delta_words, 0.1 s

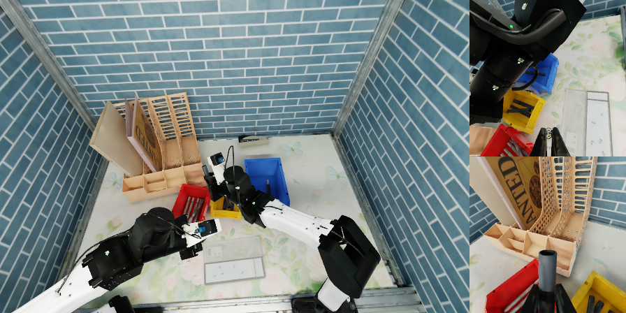R -102 675 441, -66 36 66, 74 19 64, 14. L -76 618 235, 72 53 44, 30 33 -89, 4. Camera 888, -2 79 62, 100 2 0

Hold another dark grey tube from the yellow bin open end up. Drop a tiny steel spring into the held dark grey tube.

R right 2 up 26 near 34 tipaway 11 ccw 5 tipleft 8 close 14 L left 7 up 50 away 21 tipaway 3 ccw 5 tipright 15 close 3
